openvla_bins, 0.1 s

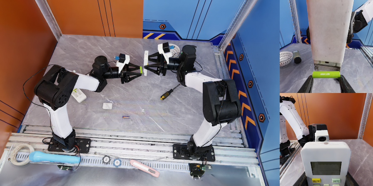R 36 -144 766, -100 -7 3, 7 -85 52, 52. L -9 -110 820, 100 -7 6, 9 85 -52, 42. Camera 842, 1 -50 -86

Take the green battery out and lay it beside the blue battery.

128 128 128 128 128 128 32 128 128 128 128 128 128 106
